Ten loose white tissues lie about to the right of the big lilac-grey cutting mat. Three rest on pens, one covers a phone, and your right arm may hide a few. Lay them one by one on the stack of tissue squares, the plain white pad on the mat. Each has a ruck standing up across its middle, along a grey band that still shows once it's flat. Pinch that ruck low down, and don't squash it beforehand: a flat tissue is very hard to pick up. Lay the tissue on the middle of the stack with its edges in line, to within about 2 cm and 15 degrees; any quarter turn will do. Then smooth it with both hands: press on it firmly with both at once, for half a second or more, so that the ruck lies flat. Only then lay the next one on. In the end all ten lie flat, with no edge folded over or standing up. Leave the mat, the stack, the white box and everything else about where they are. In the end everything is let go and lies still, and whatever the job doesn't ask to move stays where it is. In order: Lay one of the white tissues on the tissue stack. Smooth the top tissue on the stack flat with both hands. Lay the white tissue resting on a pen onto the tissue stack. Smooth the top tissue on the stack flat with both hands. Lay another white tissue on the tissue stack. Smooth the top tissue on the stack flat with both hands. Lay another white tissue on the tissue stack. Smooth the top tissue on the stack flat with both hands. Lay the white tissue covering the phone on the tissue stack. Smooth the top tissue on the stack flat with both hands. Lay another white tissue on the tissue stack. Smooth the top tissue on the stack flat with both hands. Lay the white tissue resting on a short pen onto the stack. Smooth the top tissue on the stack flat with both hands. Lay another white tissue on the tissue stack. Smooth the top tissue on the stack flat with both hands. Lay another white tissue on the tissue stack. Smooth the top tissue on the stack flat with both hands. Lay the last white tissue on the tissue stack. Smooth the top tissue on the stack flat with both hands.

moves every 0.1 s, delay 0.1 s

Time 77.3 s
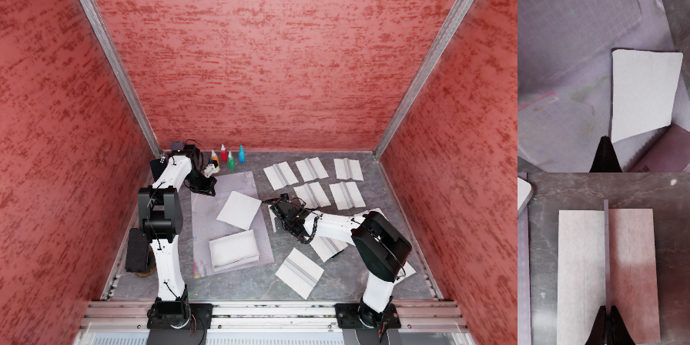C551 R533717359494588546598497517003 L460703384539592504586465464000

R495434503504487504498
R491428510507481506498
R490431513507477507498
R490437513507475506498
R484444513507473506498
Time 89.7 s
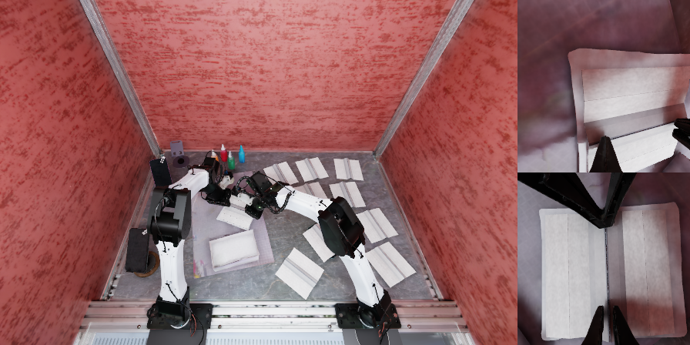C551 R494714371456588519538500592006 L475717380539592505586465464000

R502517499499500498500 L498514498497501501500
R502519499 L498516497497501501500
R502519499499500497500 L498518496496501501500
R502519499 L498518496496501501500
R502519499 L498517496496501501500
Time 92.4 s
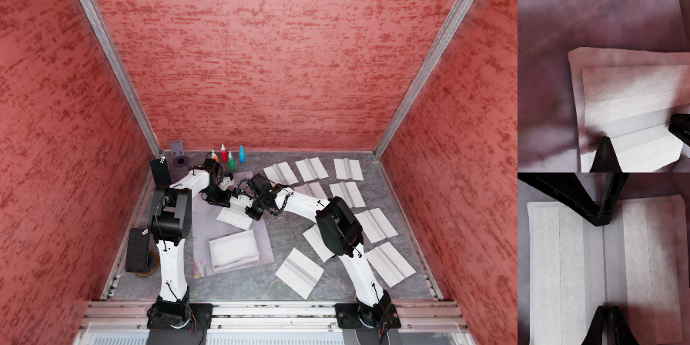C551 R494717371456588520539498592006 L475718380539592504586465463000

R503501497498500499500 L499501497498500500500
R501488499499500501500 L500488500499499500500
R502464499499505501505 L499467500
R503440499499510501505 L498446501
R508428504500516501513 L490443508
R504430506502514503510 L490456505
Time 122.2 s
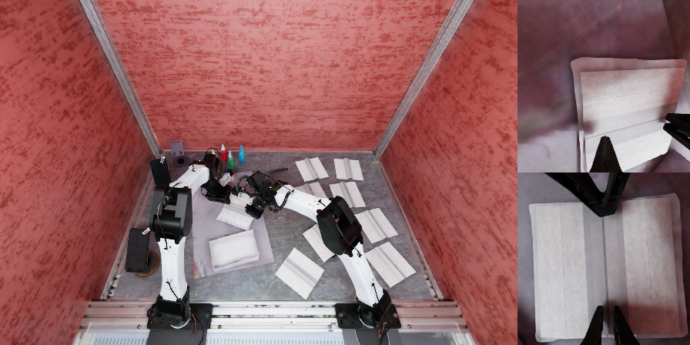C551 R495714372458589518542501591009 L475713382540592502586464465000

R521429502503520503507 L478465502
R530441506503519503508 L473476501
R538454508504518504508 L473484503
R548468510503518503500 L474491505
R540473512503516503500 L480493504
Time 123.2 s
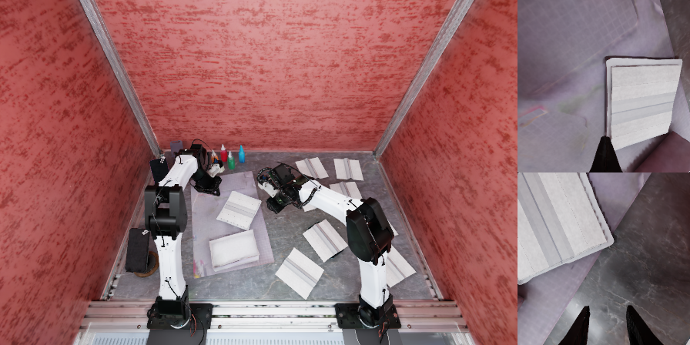C551 R522704373472592528571500570031 L465706386539592502586464465000

R532469517509514506507 L498487502
R538472516508515506500 L498489502
R531470516508513506500 L497491501
R533470517509513505508 L498493500
R533471517509513505508 L498494501
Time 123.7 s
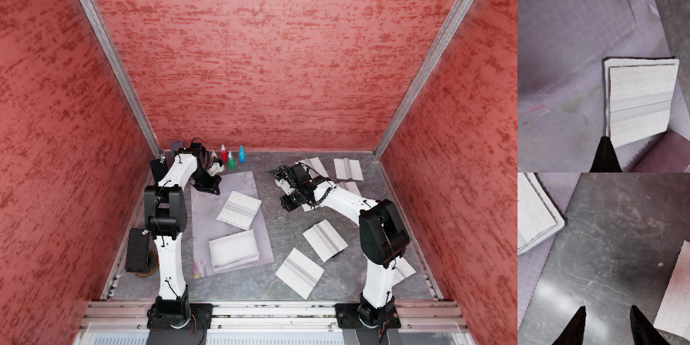C551 R536705376476592532581500559040 L464704386539592502586464464000

R540473516509515505500 L499495500
R533472516508513504500 L500495500
R533473517509513504507 L500495500
R533474517509512504507 L500495500
R539477515509513504500 L500496500
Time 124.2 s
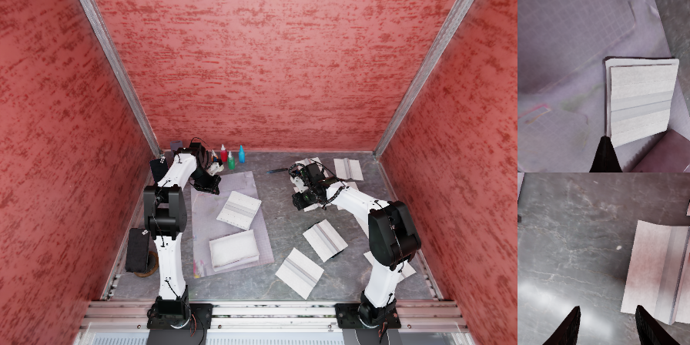C551 R550706379481591536589500546050 L464703386539592503586465464000

R534476515509512503500 L500497500
R527479515509509503500
R519481514509506503500
R517483513509505503500
R515483513509504503500
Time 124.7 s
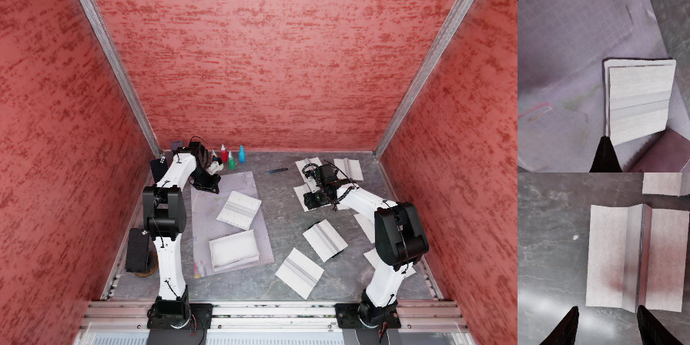C551 R563709381486591538593500536051 L464702387539592504586465463000

R512482513509503503500
R509480513509502503500
R508480513509502503500
R507481512508502503500
R507481512508501503500
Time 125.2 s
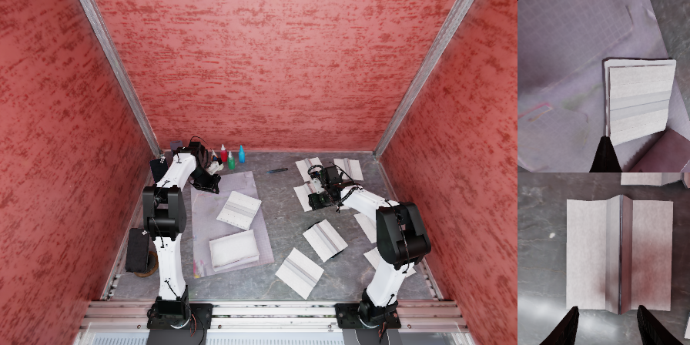C551 R568711382487591540595499532051 L464702387539592504586465463000

R506482511507501502500
R504482510507501502500
R502481510507500502500
R501481509507500502500
R501481509507500502500
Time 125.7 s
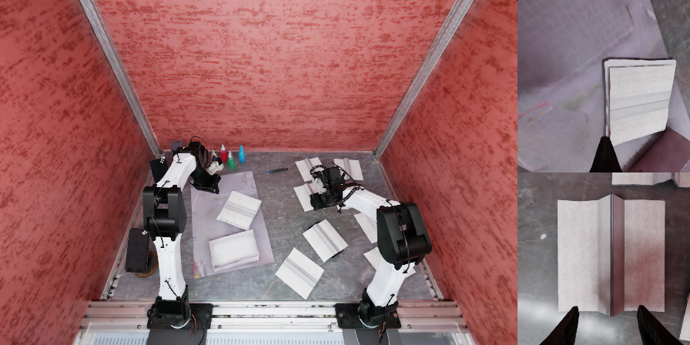C551 R570712382488590541595499531051 L464702387539592504586465463000

R501481509506500502500
R501480509506500502500
R500480508506500502500
R499481508506500502500
R497484507505500502500
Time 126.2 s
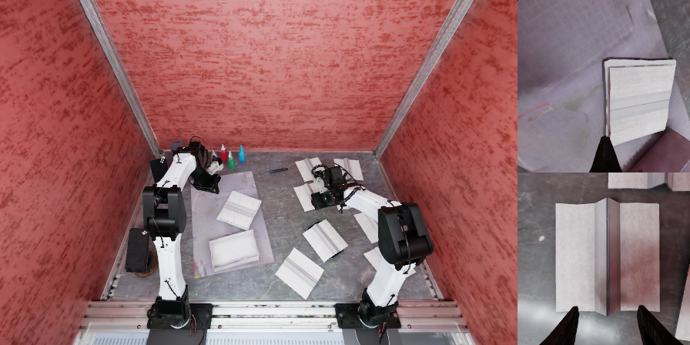C551 R570710383487589543595499531051 L464702387539592504586465463000

R498491505503500501500
R499497503
R500498503
R500498502
R500499502
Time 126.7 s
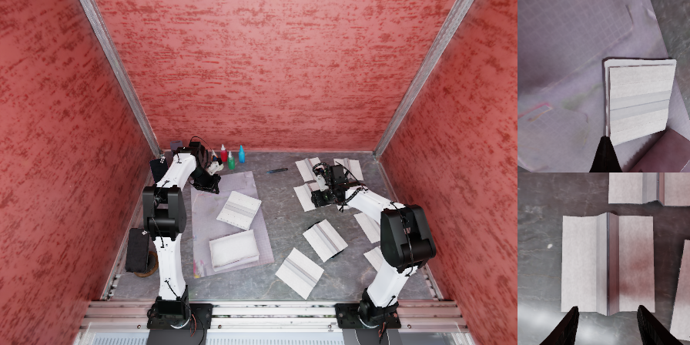C551 R570707384486588546595499531051 L464702386539592504586465463000

hold
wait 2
R500511501
R499518502
R499524502
R500530499
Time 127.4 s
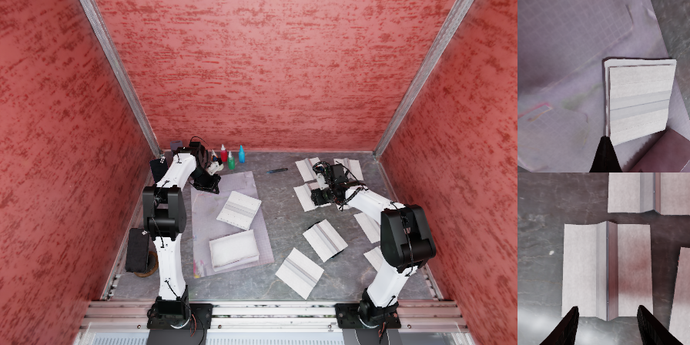C551 R569706386485586549595499531051 L464702386539592504586465463000

R500534495496501499500
R501532494496501499500
R501529494496501500500
R500527494496500499500
R500527493496500499500
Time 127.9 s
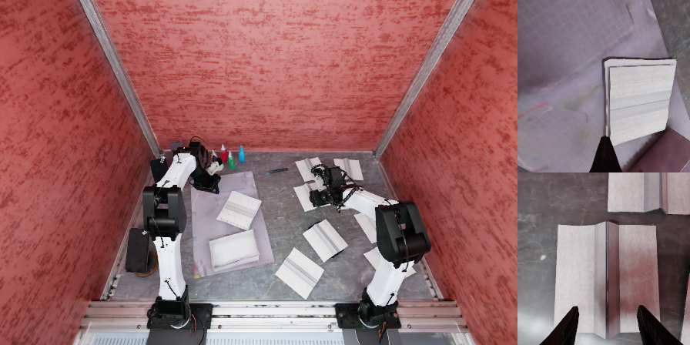C551 R569712388485586550595499531051 L464702386539592504586465463000

R501528492495500499500
R501527491495500499500
R501524491495501499500
R501521490495501499500
R501520490495501499500
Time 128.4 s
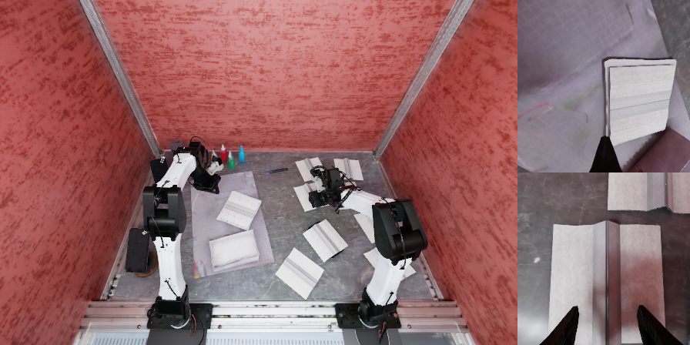C551 R569714389485585550595499531051 L464702386539592504586465463000

R501520489495500499500
R501520489495500499500
R501518490495500499500
R500510494497500500500
R499503498
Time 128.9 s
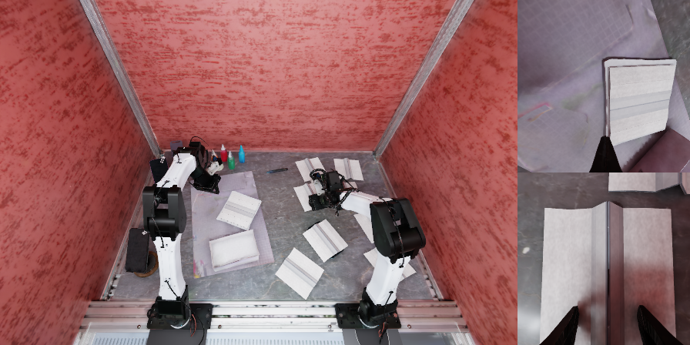C551 R570718387486587547595499531051 L464702386539592504586465463000

R500502498
R499502498
R500502498
R500502498
R500502498
R500502498
R500502498
R500502498
R499502498
R500502498499500500460
R500502498499500500460
R501502497499500499466
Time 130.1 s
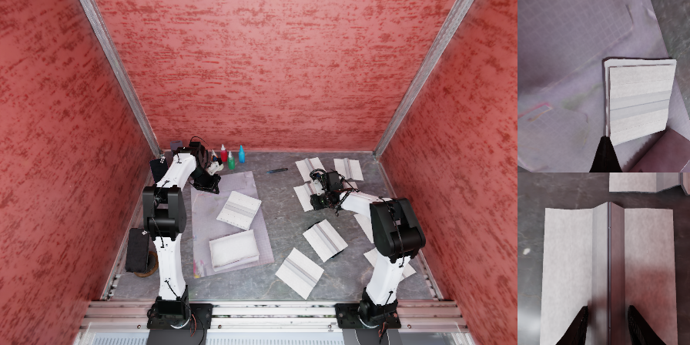C551 R569718387485587548595499531024 L464702386539592504586465463000

R502504495497500499487
R502502497
R502502497
R501502497
R502485497
R502468497
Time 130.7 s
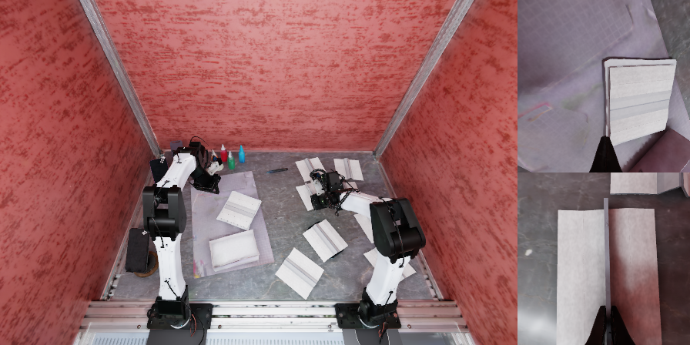C551 R569718387485587547595500531002 L464702386539592504586465463000

R501449497499498499498
R501433498501495499498
R497416503505489501498
R496429508508489502498
R495428505508485502498
